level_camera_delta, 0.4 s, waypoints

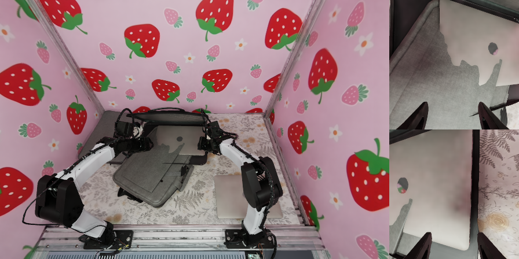R 35 779 513, -34 82 46, 92 39 -2, 59. L -264 734 490, 33 80 49, 93 -35 -6, 62. Camera 879, -2 78 63, 100 2 0

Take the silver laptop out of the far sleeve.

R498493498505505499501 L501524523497500496499
